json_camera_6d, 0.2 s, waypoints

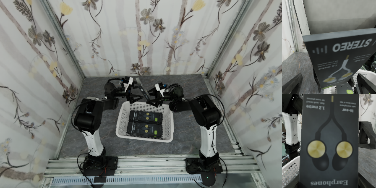R 41 24 836, -99 6 -13, -14 -74 66, 70. L 2 -18 811, 100 -4 -8, -2 75 -66, 94. Camera 883, -2 -61 -79
{"right": {"position": [0.041, 0.024, 0.836], "rotation": [0.059, -0.673, -0.737, -0.136, -0.737, 0.662], "gripper": 0.070}, "left": {"position": [0.002, -0.018, 0.811], "rotation": [-0.088, -0.658, -0.748, -0.019, 0.752, -0.659], "gripper": 0.094}}

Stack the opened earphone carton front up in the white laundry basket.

{"right": {"position": [0.042, 0.027, 0.829], "rotation": [0.032, -0.676, -0.736, -0.093, -0.736, 0.671], "gripper": 0.060}, "left": {"position": [-0.031, -0.017, 0.811], "rotation": [-0.069, -0.681, -0.729, 0.037, 0.729, -0.684], "gripper": 0.095}}
